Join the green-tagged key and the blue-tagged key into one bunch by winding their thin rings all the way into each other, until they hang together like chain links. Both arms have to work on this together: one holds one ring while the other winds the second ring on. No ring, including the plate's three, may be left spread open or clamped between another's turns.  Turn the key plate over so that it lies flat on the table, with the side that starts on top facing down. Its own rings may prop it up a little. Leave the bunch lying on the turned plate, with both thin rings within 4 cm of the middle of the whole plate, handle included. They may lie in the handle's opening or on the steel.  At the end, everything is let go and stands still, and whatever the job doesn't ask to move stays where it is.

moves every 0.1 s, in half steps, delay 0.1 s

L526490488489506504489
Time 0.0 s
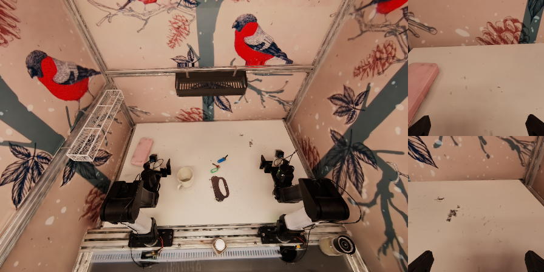C550 R591698373506524597600500494093 L435699371504521598600501495092

L551482475475514509489
L553476476475514509494
L556488472468514515489
L557520466452514519489
L545530466454512520494
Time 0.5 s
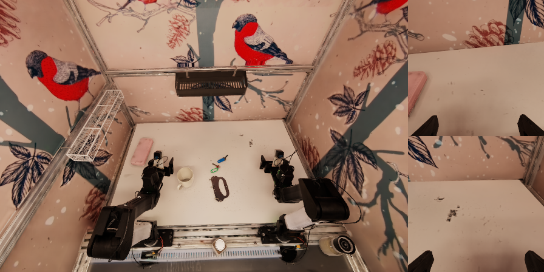C550 R591698373506524597600500494093 L445691368512528595599503486074

L546518464458514523490
L549516458456514529490
L539512466466512523495
L544504463469514526490
L542506461468514531490
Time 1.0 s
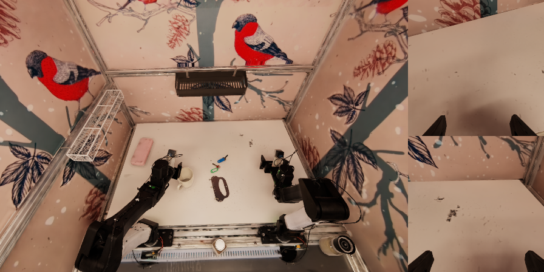C550 R591698373506524597600500494093 L458691362520550585595510472059

L559502459466520537485
L565498458468524538490
L556514456468522542486
L550524452469522546491
L550526454472524547486
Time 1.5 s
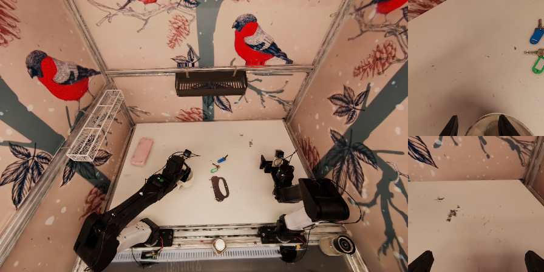C550 R591698373506524597600500494093 L473690356521568570586521454036

L549524458476524548491
L547526460481524547490
L548526462483526547495
L546528464485526548500
L547528466488526549500
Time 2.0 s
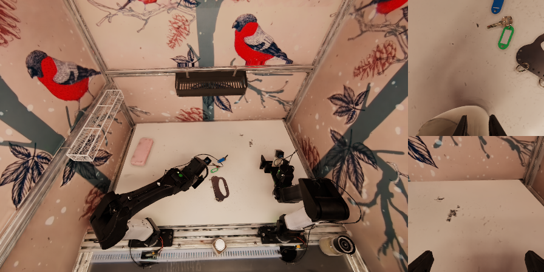C550 R591698373506524597600500494093 L487696347514582556567534434020

L547530468491528547500
L545532467493530548500
L523520481496520536500
L518518484498518533500
L518514486499516531500
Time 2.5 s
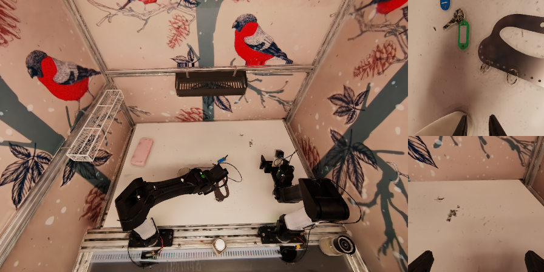C550 R591698373506524597600500494093 L500703341503587548543543420020

L524516485501518531500
L517512488500514525500
L509510490501512523500
L505506495501510521500
L509506496501510521500
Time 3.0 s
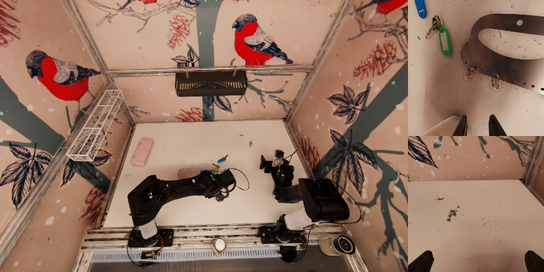C550 R591698373506524597600500494093 L505707338496588548530547417020

L508508492502510519500
L506506493502510519500
L503506495502508517500
L505504495502508517500
L503504495501508515500
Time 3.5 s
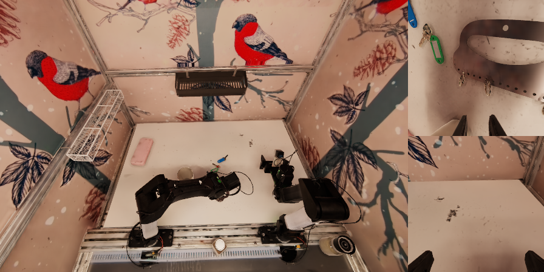C550 R591698373506524597600500494093 L508709337493587548521548415020

L499502498501506513500
L496500499502504511500
L494498501502502511500
L494498501502502509500
L494498501500502508500
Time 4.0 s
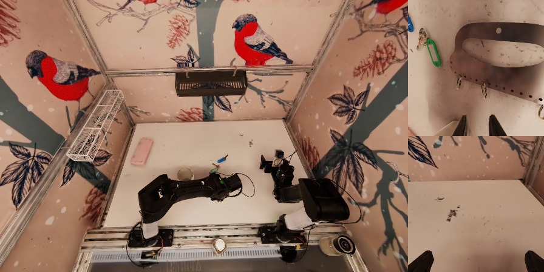C550 R591698373506524597600500494093 L509710336492587548518549415020

L494498501500500508500
L496498501501500506500
L496498501
L496500499
hold
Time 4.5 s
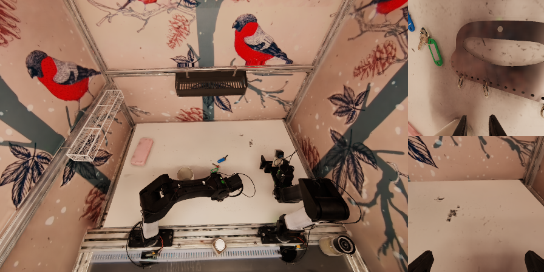C550 R591698373506524597600500494093 L509709336490587549516550415020

hold
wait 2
L502518500
L504534499
L502544499
L501540496
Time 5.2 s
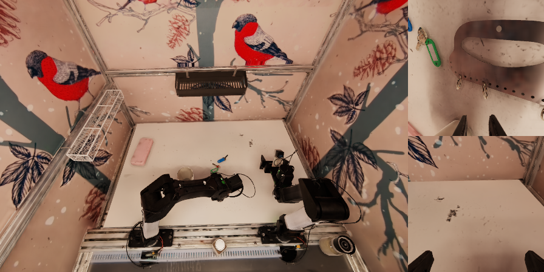C550 R591698373506524597600500494093 L509711336489587549516550415020

L498534501
L499526506
L496526509
L494524507
L492524506
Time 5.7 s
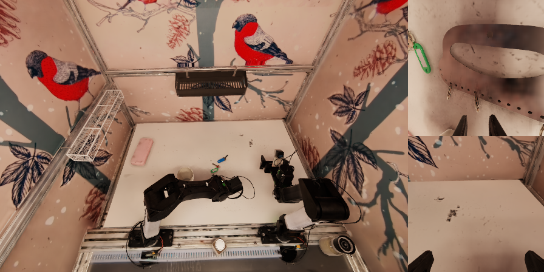C550 R591698373506524597600500494093 L510716336489587549515550415020

L492524508
L489526512
L489526514
L487522511
L490516508
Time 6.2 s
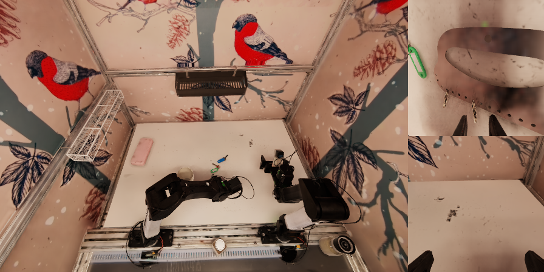C550 R591698373506524597600500494093 L510718337490586549515550415020

L491512504
L489512504
L489512502
L489512502
L489510502
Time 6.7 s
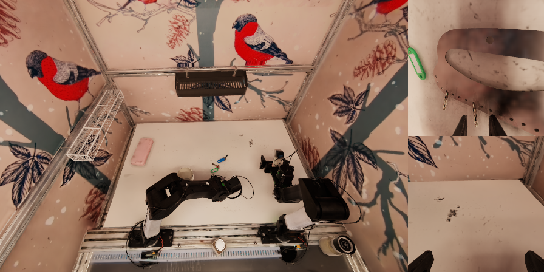C550 R591698373506524597600500494093 L509719338490586549515550415020

L494506501
L498504500
hold
hold
hold
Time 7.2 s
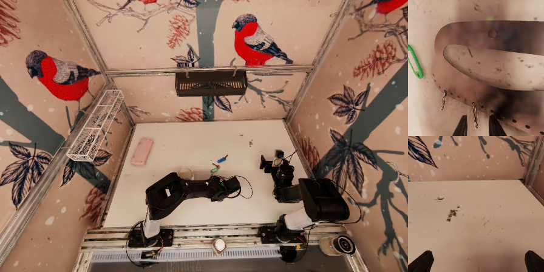C550 R591698373506524597600500494093 L508720338489586549516550415020

hold
L500500498500502502479
L500500498500500502479
L500500498500500500493
hold
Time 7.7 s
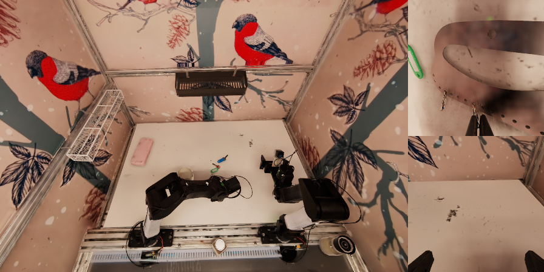C550 R591698373506524597600500494093 L508720338489586549515550415003

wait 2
L492484506484500498498
L487468513470500495498
L486442509457500492498
L486420499453500489498
L490402481450504486498
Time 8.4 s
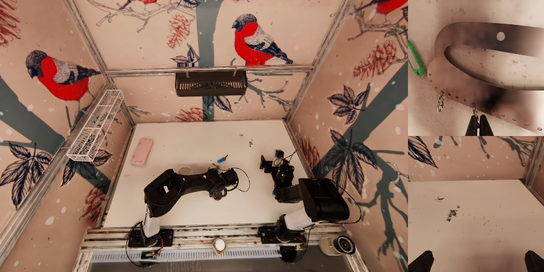C550 R591698373506524597600500494093 L506718341489592536518538409003

L489392469450506486498
L484390465447506488498
L482394463447504488498
L486412464461504491498
L490436463472504497498
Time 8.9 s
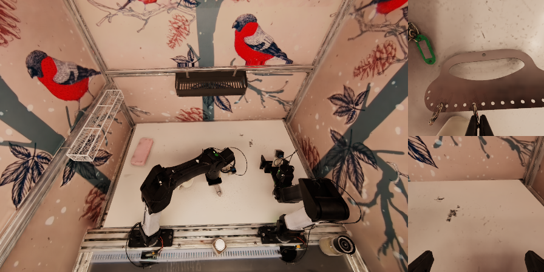C550 R591698373506524597600500494093 L506701341498599510521510403003

L504470468481506502498
L515490479487504501498
L532506493494502501498
L544512496
L554520496
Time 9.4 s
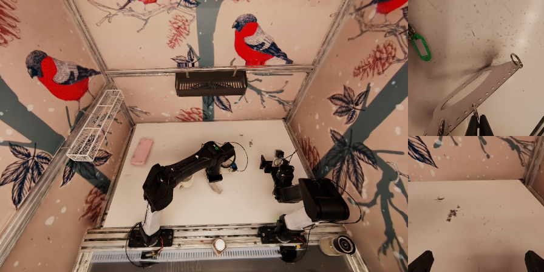C550 R591698373506524597600500494093 L508696340498600502520503402003

L556522497
L556526497
L557522501
L557524503
L552532504
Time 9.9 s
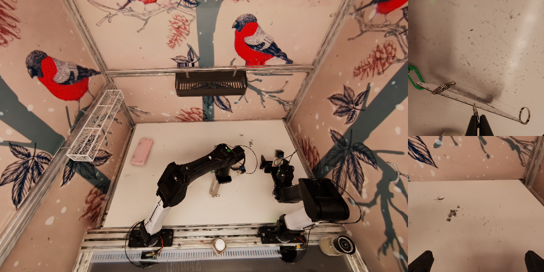C550 R591698373506524597600500494093 L519704341497600501519501402003

L549538503
L544538504
L536524502499500494498
L532518504502500492498
L528514505502500492498
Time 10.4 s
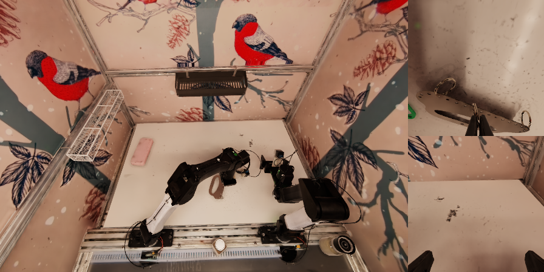C550 R591698373506524597600500494093 L525713341495600499519500402003

L528514503502500492498
L525516500502500492498
L519510498501500494498
L515510497
L514512495
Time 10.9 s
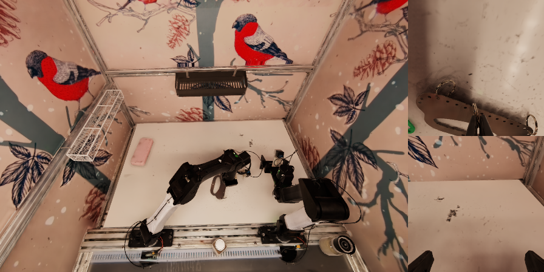C550 R591698373506524597600500494093 L528716342497600501519501402002

L510518494
L510522494
L508518494
L508512494
L508506494
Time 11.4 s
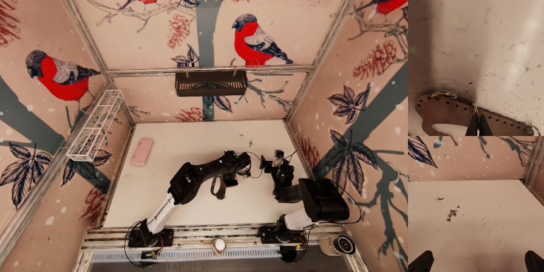C550 R591698373506524597600500494093 L528719343497600501519501402002

L506504493
L506504493
L506504491
L506504491
L504504493
L504504493
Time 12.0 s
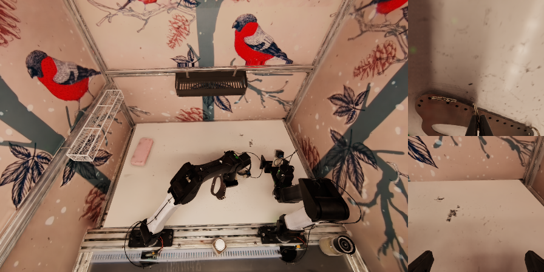C550 R591698373506524597600500494093 L528719343497600501520502402002

L504504493
L504504493
L501504494
L501504494
L501504494
L501504494
L501504496
L499504496
L499504496
L499504496
L499504496
L499504496
L499504496
R483502504486490499490 L499504496496500499516
R465502508474480498490 L499504496496500499516
R450500513466472498484 L499472496498500500513
R442510511458466496489 L501434504
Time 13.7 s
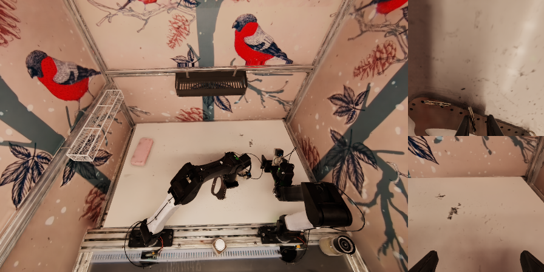C550 R590697374504528596600499496081 L529721341498600499519499402017

R447534500458470496494 L502426511
R442546492453468497489 L487430530509488490500
R436540491451466499489 L467444546510476484500
R429524497452462501484 L455442561514468477495
R426516499452458503490 L461426587522462466495
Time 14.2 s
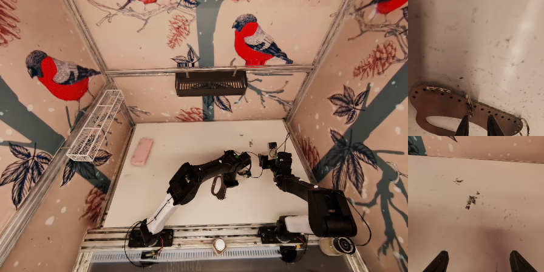C550 R582697378490548587599499512060 L527717341499600497523498403017

R426530493448458504484 L471420598528460459495
R425542486443458505489 L475428595528462459500
R422544482442458509484 L478442591528462459500
R420538481444456509489 L478452593528462459500
R422534482446458512483 L477456595530462460500
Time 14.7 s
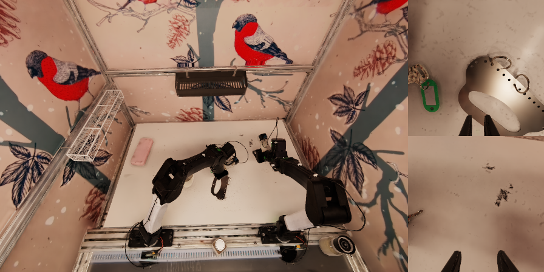C550 R571698382472568567594507532035 L517713353515599507545499411011

R421530479445458514489 L476454599532462458500
R420530475445460516483 L493448583531472466500
R420528473444460518489 L505442565527482473500
R419528470444460520492 L517438549523492481500
R421528469443462522500 L512440536518494486500
